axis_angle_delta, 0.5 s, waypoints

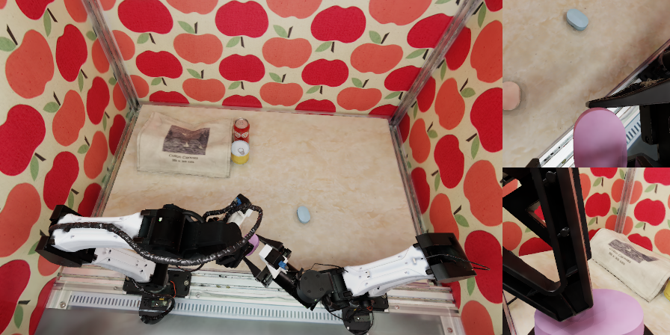R 53 20 225, 59 81 -1, 80 -58 12, 58. L 55 51 268, 34 -51 -79, -61 -76 23, 60. Camera -182 24 974, 54 1 -84, 6 -100 2

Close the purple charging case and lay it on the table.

right position: 0.0 0.0 0.0; rotation: -0.53 0.06 0.85 0.1; gripper: 4.5
left position: -0.3 -1.9 -2.0; rotation: 0.90 -0.17 0.40 3.0; gripper: 5.9
